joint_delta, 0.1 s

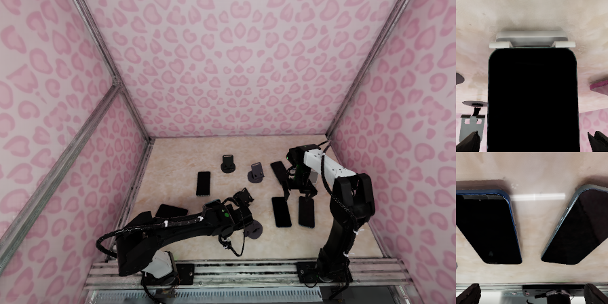R joints 11 109 86 -85 -4 12, 272 -242 91, -33 1 -94, -3 -100 0, 90. L joints -65 86 55 -56 -39 94, 203 121 94, 57 25 -78, -39 92 1, 90. Camera -113 57 885, 64 1 -77, -1 -100 -2

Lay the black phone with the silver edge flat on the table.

R500500500500500500501 L500500500500500500470
